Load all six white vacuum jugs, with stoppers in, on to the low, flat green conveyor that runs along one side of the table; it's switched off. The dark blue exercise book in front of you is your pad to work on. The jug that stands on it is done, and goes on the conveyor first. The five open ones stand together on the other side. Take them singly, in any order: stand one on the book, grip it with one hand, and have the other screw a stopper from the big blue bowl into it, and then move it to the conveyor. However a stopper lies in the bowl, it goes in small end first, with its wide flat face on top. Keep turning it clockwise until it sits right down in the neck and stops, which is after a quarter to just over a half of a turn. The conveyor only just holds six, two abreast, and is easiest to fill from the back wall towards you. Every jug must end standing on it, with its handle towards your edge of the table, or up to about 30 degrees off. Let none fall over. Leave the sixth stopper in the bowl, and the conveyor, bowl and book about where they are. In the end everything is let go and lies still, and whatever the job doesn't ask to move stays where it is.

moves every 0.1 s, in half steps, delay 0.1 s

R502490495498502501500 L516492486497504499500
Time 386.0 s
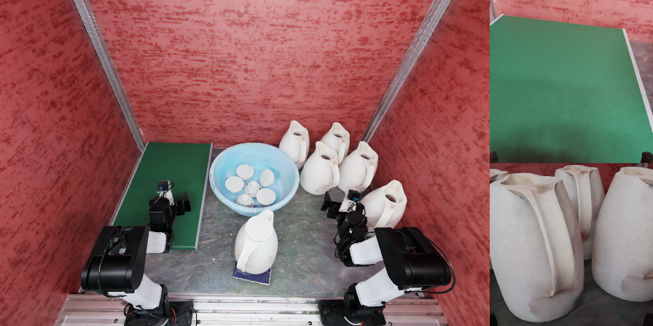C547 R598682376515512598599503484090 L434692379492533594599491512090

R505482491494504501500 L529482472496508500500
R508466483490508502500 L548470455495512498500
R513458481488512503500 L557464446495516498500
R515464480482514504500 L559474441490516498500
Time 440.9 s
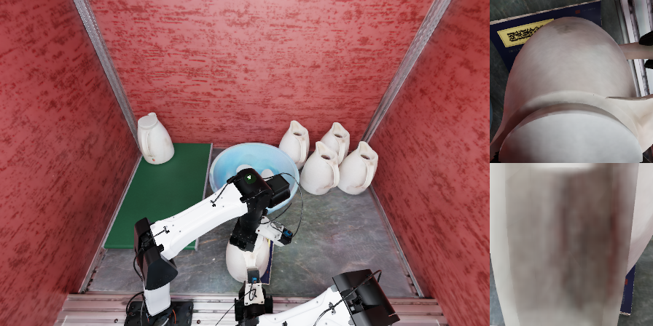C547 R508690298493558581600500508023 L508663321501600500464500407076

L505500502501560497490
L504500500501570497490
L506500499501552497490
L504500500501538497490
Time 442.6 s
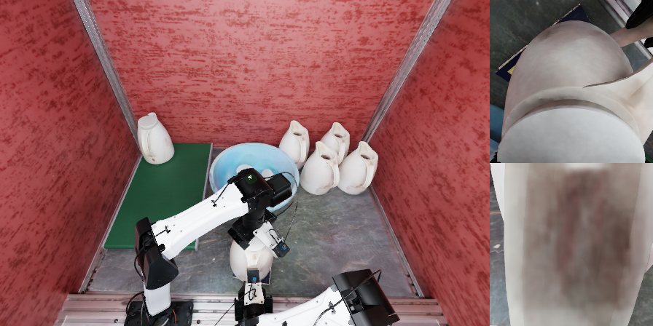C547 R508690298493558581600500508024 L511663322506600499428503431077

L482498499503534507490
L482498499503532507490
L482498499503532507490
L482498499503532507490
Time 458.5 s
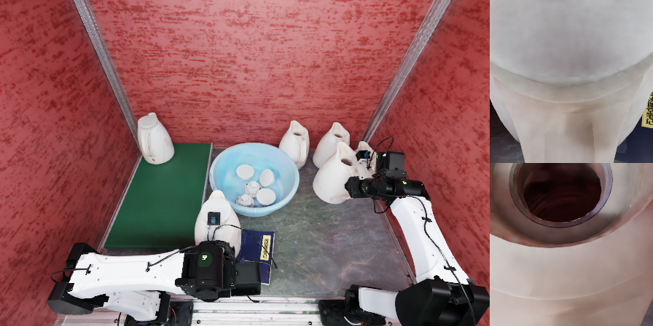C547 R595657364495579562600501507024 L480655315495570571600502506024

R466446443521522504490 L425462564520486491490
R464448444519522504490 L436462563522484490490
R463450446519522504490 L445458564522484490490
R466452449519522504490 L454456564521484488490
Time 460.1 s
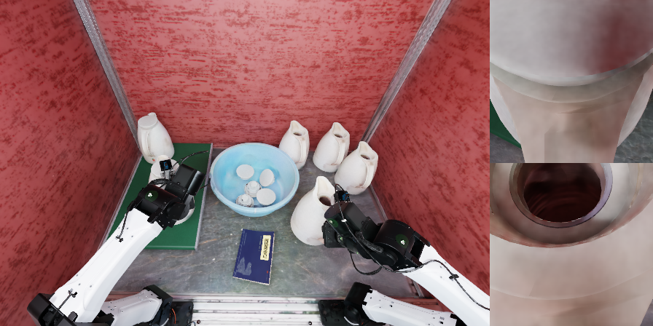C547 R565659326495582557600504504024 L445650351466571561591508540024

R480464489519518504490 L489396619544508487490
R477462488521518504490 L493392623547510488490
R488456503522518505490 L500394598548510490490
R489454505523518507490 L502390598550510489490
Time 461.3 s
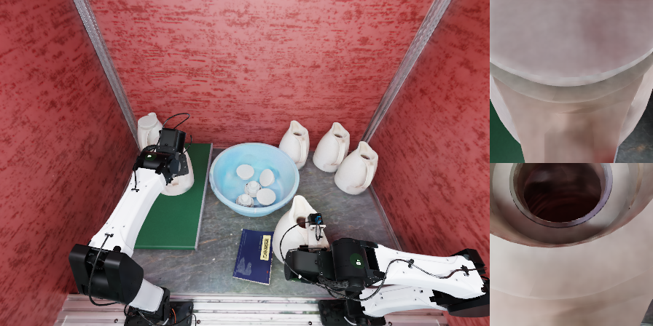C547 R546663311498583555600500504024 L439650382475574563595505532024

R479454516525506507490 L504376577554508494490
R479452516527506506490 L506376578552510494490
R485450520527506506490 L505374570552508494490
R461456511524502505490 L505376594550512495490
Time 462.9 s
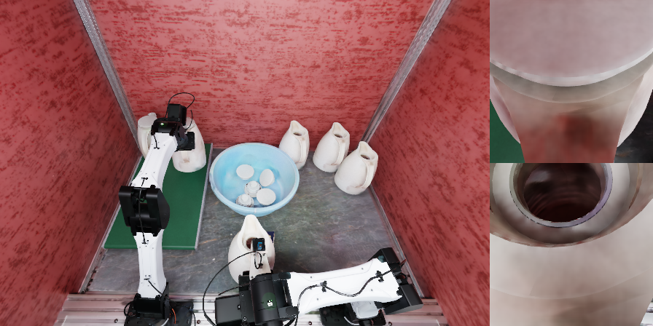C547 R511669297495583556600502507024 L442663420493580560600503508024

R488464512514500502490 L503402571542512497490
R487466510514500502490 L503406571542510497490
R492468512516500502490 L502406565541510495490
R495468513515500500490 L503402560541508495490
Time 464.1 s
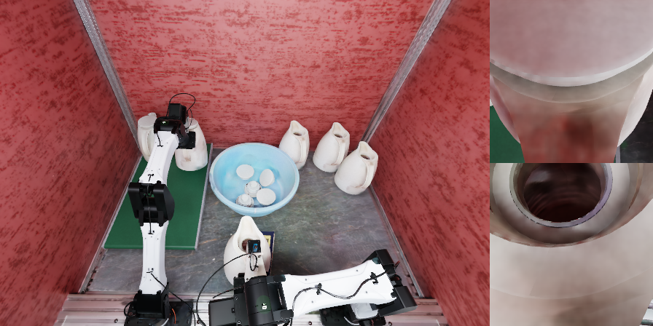C547 R508667296493583556600504507024 L442668427497581559600502501024

R504482518514500498490 L503394547542504497490
R502490514513500499490 L503394547543504494490
R500494511508500499490 L504394544541504495490
R498496505 L502396543542504497490
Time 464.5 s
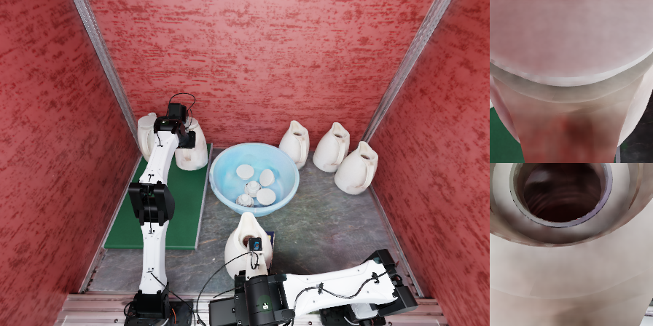C547 R508665298494580560600502507024 L442667428498581559600502501024

L501400541540502497490
L502422534534502498490
L502434525526500499490
L502440519523500498490
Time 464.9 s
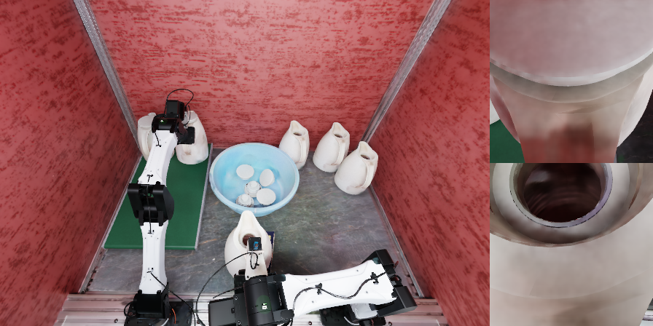C547 R508664298494579561600502507024 L442662431499575566600501500024

L500450515520500500490
L500464511513500501490
L501484508506500499490
L501506506
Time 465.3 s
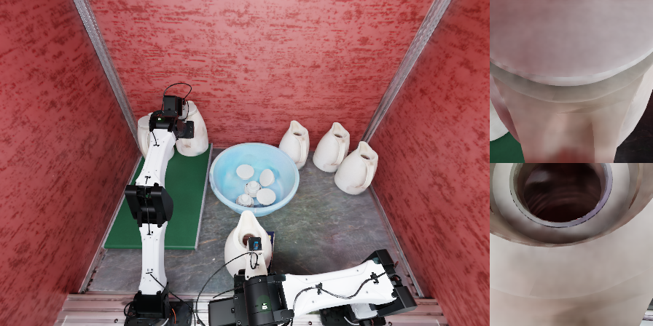C547 R508664298494579561600502507024 L442653433500568573600500500024

L499518503
L501524502
L501536502491500500490
L501536502491500500490
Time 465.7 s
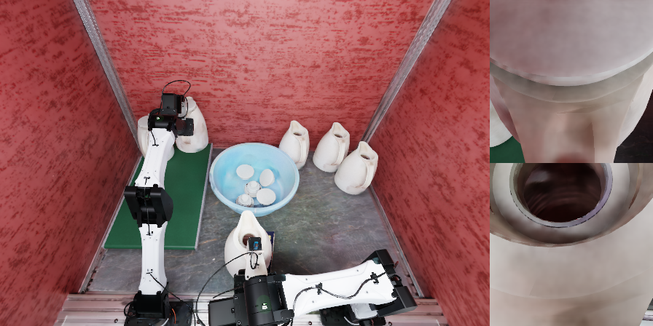C547 R508664298494579561600502507024 L442651433500566575600500500024

L501534502491500500490
L501532502492500501490
L500526500494500501490
L499510498
hold
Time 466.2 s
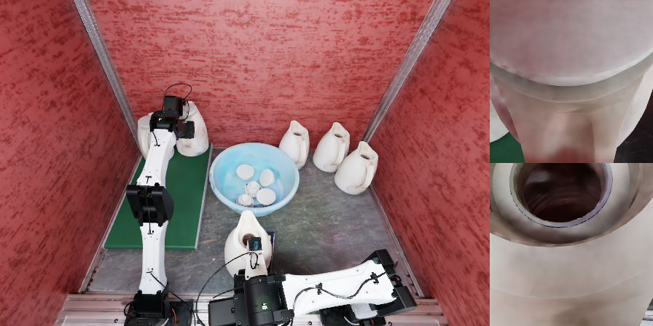C547 R508664298494579561600502507024 L442656433500570572600500500024

L500494500
L500490500
L500488500
L500488500
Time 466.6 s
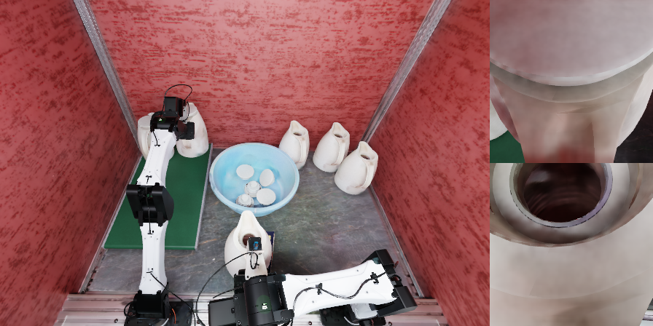C547 R508664298494579561600502507024 L442657433500570571600500500024

L500486500
L500482500
L500482500
L502482499
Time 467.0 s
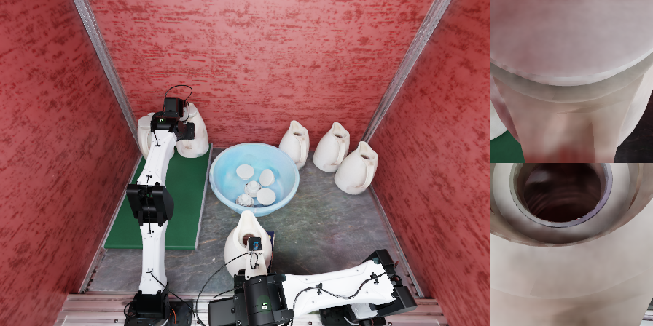C547 R508664298494579561600502507024 L442657434500570571600500500024

L501482497
L501482497
R502510504498502501490 L498490501
R501518506496502500490 L497500503506500499490
R500536515492502501490 L494522511507498501490
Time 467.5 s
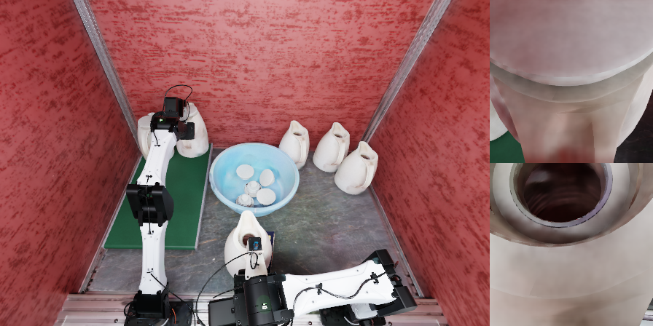C547 R507664298494579561600503507024 L442657434500569572600500500024

R502554519489502500490 L488542518509498500490
R505560522488504499490 L486554528509498500490
R502552519490502502490 L484556533511498500490
R499542512492500506490 L483546531513498501490
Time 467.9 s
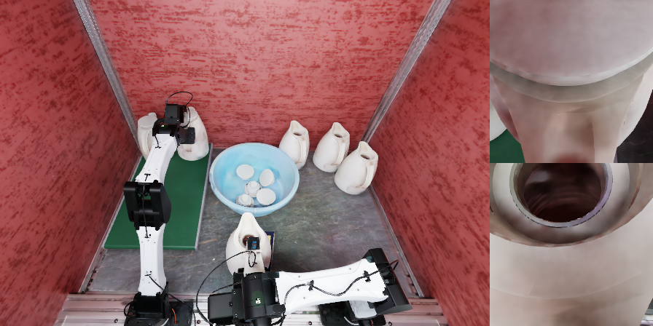C547 R508673302497580559600500504024 L441666434499569572600501500024

R499538507492498506490 L487536530513500501490
R500528504492498506490 L489524525513500501490
R500520504494500507490 L493514523513500499490
R502512504494500507490 L496512519511500500490
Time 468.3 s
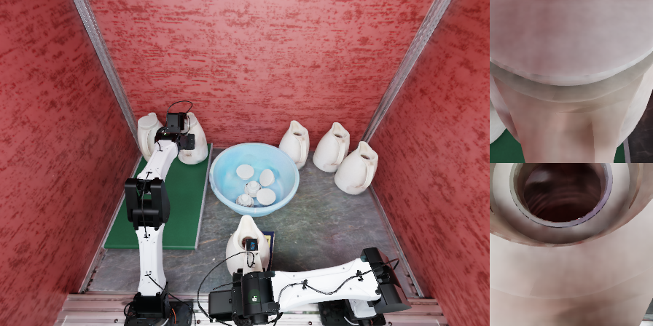C547 R507679303497581558600501505024 L440673437499567574600501501024

R503508503495500504490 L495514513508500499490
R506504504495500504490 L498512510
R508502503 L496510506
R513508485487500499540 L497506503
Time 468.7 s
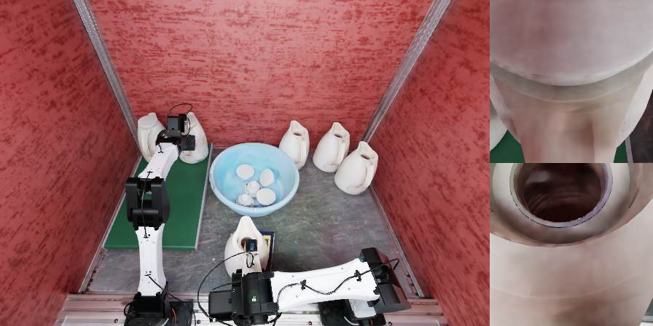C547 R507680303496581558600502505024 L440675438499564576600501501024

R518512466478500495540 L496506502
R517496460480500494536 L496534486489500500540
R515484456481500496506 L497562473478500501540
R514480459484502498500 L496582462470500500536
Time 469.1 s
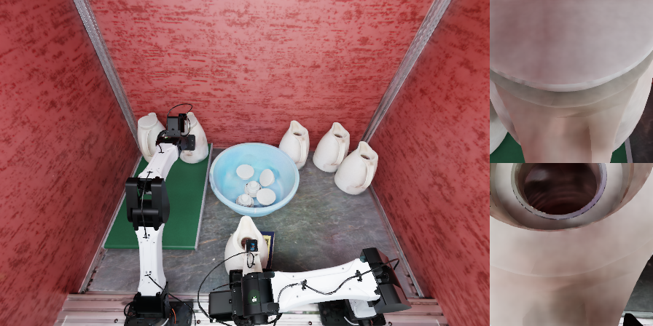C547 R507678301496582557600502505067 L440671440499560580600501500061

R516472462489502496500 L496614441456498500507
R520486471489502496500 L496632443452498500500
R517474475494502496500 L497638429447498499500
R519474478496502495500 L497600429456500500500
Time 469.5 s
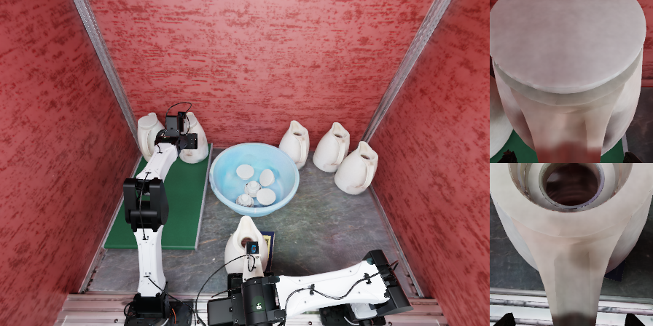C547 R507672297494582557600504505067 L440672437499562578600501500067

R514464478499502498500 L497570425464500498500
R514474478 L499532433476500500500
R518488477499502494500 L498506446485498500500
R517500479497502493500 L497516460487498499500
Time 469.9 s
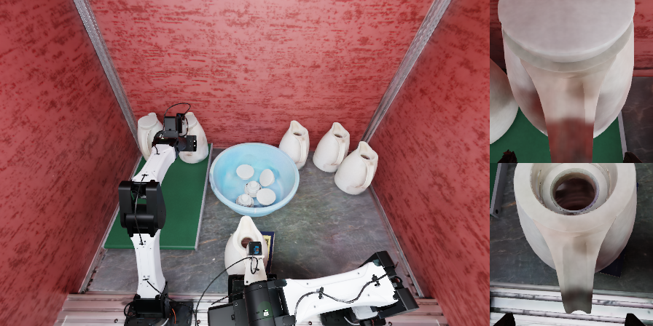C547 R507664294490580559600508506067 L440665431499561579600501500067

R515518474505498498500 L498530466484498498500
R512530468512494503500 L499544468482500499500
R512544464521490508500 L503564462475500498500
R511548466525490517500 L507572456469500499500
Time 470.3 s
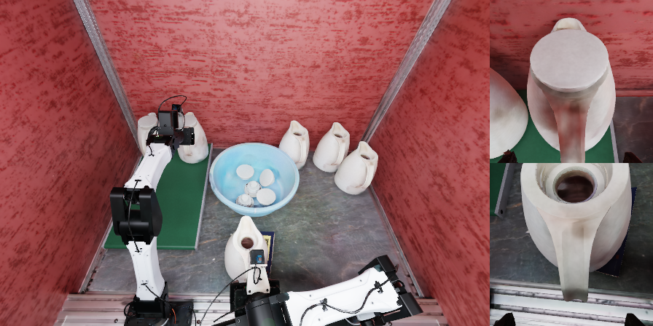C547 R508666290488575565599507511067 L440653429499553585600501500067

R506540480522492525500 L534582448463502501500
R501534488517492528500 L559592441457504502500
R498528495511494526500 L570606436452504501500
R497524497507496521500 L581620440448504501500
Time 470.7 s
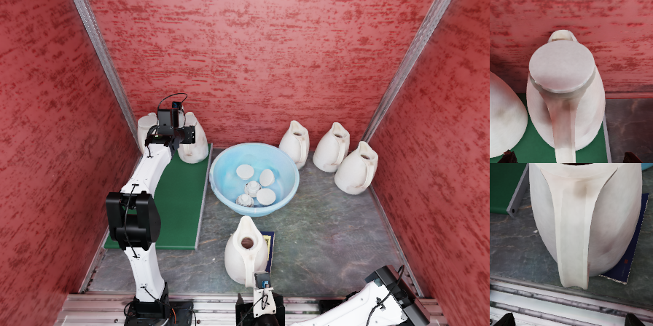C547 R509672286476563574597514520067 L446648425502552586600502497067

R498520496503498516500 L578630444446502502500
R503516497500500509500 L545630454449498503500
R506516495498498505500 L543624455450498505500
R510516498 L550624460450498505522
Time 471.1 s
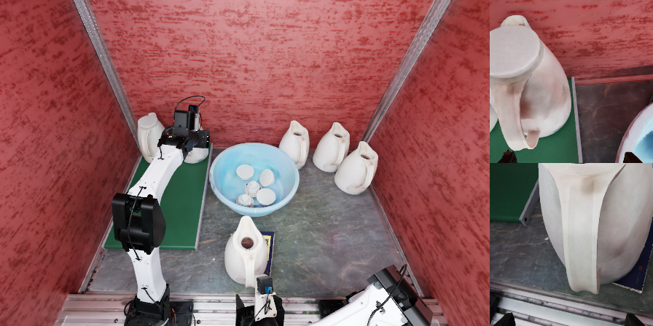C547 R507673286471558576596520522067 L459651421506557582600501492067

R513518501 L566626462450500505522
R513514501493500499500 L577628466452502506512
R513514501493500499500 L551638471452500506500
R513514501492502497500 L517644475451496509500
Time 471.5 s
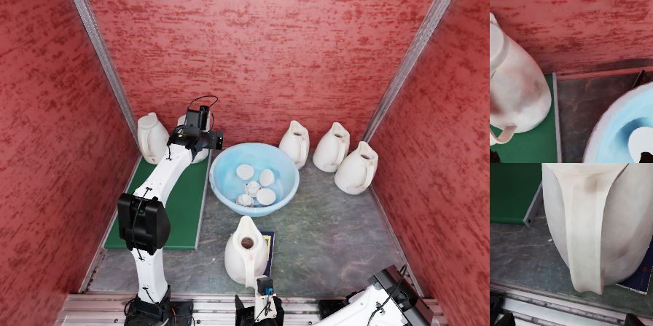C547 R507673286469557576595522522067 L471650418510559580599500487089

R515516500494502496500 L522646475452496510500
R513514499494500496500 L541644473452498510500
R510512498494500496500 L537636475454498510500
R507508497494500496500 L552640470452500510500
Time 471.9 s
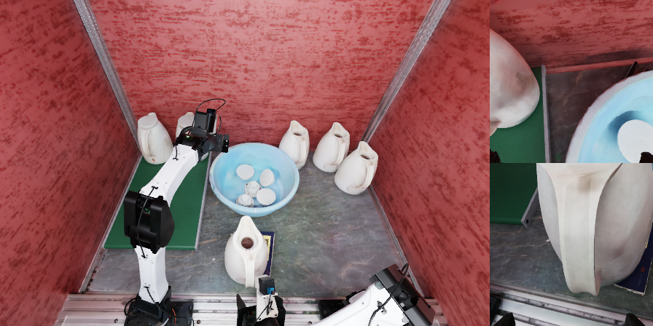C547 R508674286470557576595521522067 L476654418511562577599500486089

R503506497495500498500 L553646468450500511500
R501506497 L535642469453498512500
L544650465451500513500
L523644468454498514500
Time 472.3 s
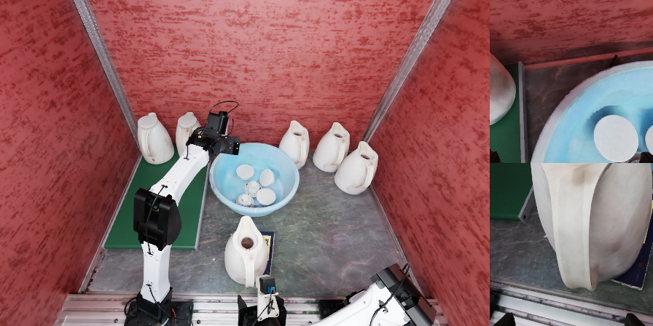C547 R508675286470559575595521521067 L485656417514565574598498483089

L532646468454498514500
L519640470455496516500
L532650468455498516500
L518644468456498515500
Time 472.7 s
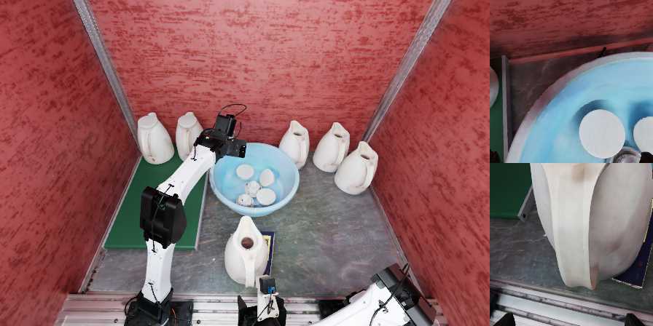C547 R509675286470559575595521522067 L492659416516567572598497481089

L531656466453500517500
L517648469455498516500
L509640470457496517500
L514648463455498518500
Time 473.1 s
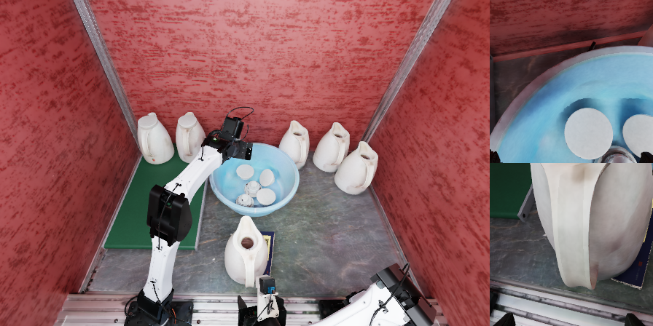C547 R509675286470559575595520522067 L497664416518569570598497479089

L507640466457498517500
L503638468459498516500
L506650469457498517500
L500642470457496517500
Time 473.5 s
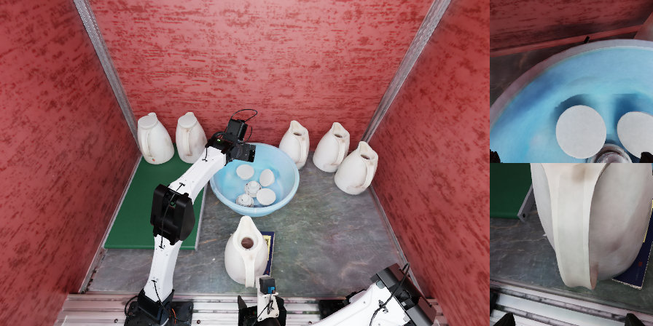C547 R509675286470559575595520522067 L500665416518570569597496478089

L500640470457496517500
L505646467457498517500
L508648468457498517500
L505644467459498516500
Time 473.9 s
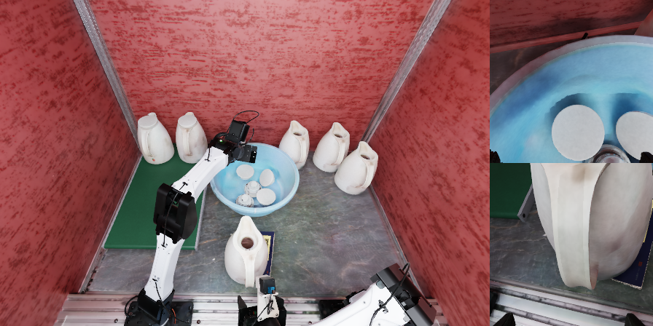C547 R509675286470559575595520522067 L502668417518571567597496478089

L498640466460498518500
L498640466460498518500
L501642467460498518500
L501642467460498518500
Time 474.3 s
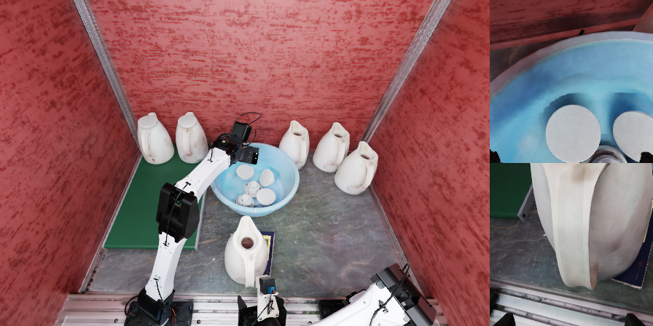C547 R509675286470559575595520522067 L503671417519572567597496477089

L501642467459498516500
L496634467460498518500
L495632469462498517500
L492636468462498517500
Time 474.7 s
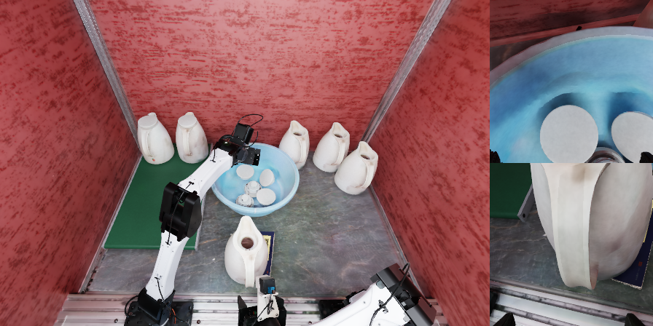C547 R509675286470559575595520522067 L505673418519573566597496477089

L491638465460498518500
L492642466460498518500
L495644469460498518500
L495640469460498518500
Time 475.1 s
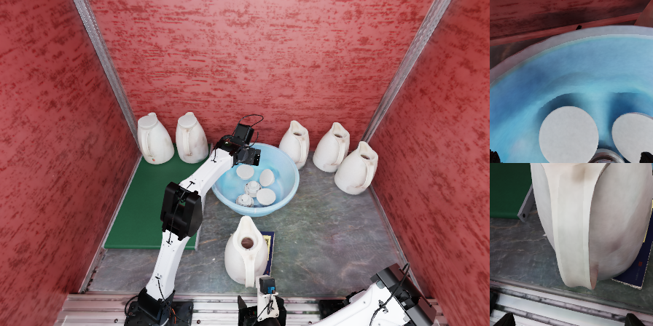C547 R509675286470559575595520522067 L505675418519573565597496477089

L494634466462498517500
L489628461462498517500
L488628459462498517500
L488628459462498517500
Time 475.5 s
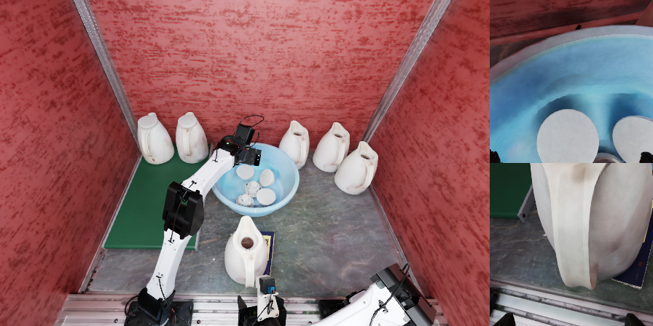C547 R509675286470559575595520522067 L506676419519573565597496477089

L488626459462498517500
L488622459462498517500
L486606463465498515500
L485574467474498511500
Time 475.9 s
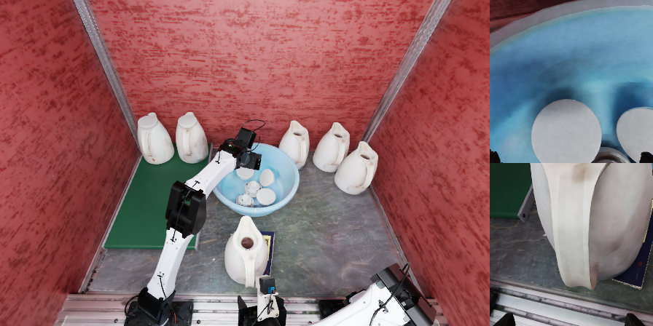C547 R509675286470559575595520522067 L506687417515580557597498478089

L488534477484498507500
L492508486493500503500
L494500492
L497496499
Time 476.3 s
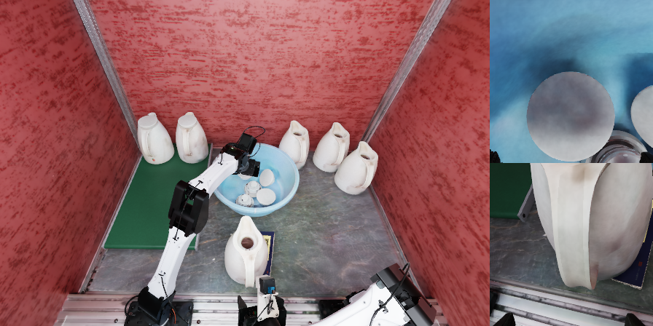C547 R509675286470559575595521522067 L504692414512585552598499479089

L498496501
L499494503
L499494503
L501494502
L501494502
L501494502
L499494503
L501494502
L501494502
R498510505502504495500 L502502505
R499522512503506492500 L502510510
R495542522508510483500 L506526519500498500500
R494560531509512476500 L509538525
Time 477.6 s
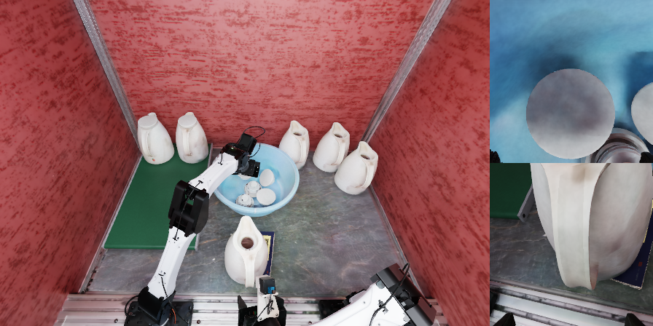C547 R508676286472559575596519521067 L505692414512585551598499478089

R495556528507512477500 L509540525
R494546527505512482500 L505548522
R495536522504510485500 L505542522
R495536522503510488500 L506536524
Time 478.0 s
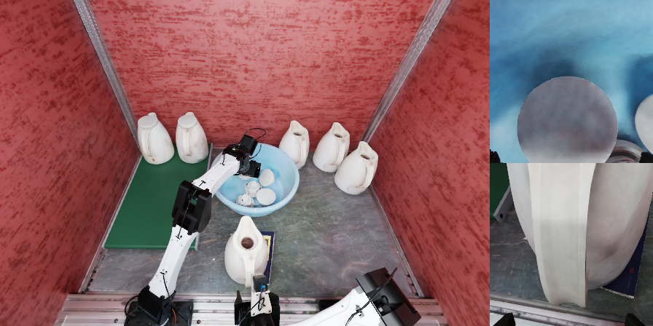C547 R508683291482558579598509516067 L506697416512585551598499478089

R493530518503508488500 L504530520
R494524516502508490500 L502528519
R491520515501508493500 L502526519
R494520516501508493500 L502526519500498500500
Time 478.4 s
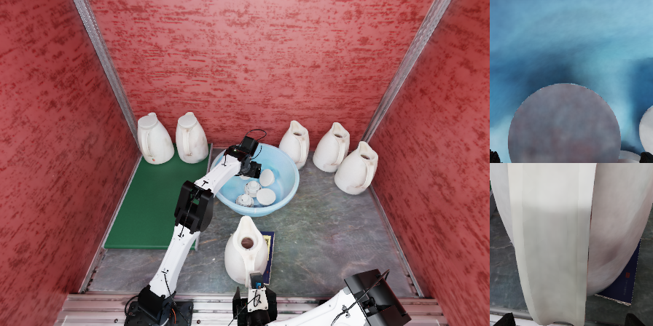C547 R508686294487558581599505513067 L507699418512585551598499478089

R494520516501508493500 L500528520
R494518511501506493500 L498526514
R493516510501506493500 L496528511
R494516511501506493500 L494528511
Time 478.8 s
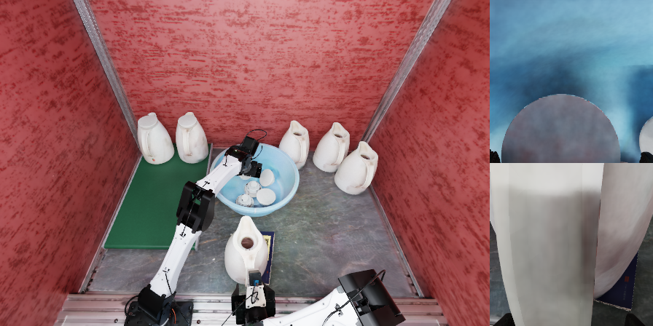C547 R508688296490558581599503510067 L508701419512585552598499478089

R495514509500506496500 L494526511
R497512508500504496500 L494524507
R497512503 L492522506
R497512503 L494522505
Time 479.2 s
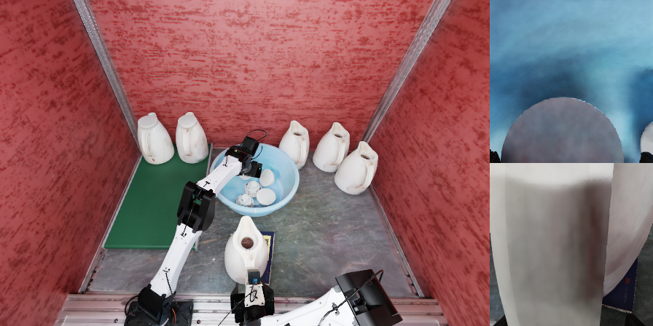C547 R508688297491558581600502509067 L508701420512585552598499479089

R497512503500502496460 L494522505
R497512503500502496460 L494520505
R496510502500502496460 L495512504
R496506502501502497472 L497502503
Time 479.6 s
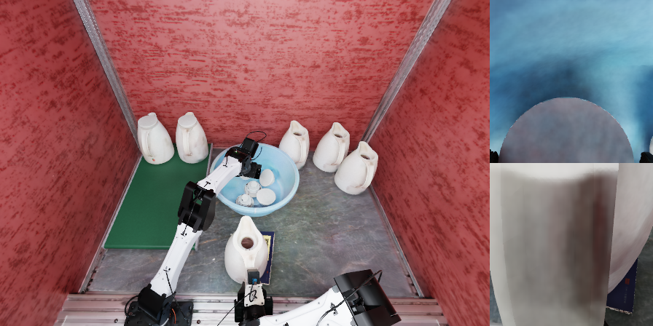C547 R508689297492557582600501508023 L507705420511586550598499479089

R497502499499502498477 L502494504
R500502500499500498477 L503494501
R500502500499500498477 L503494501
hold
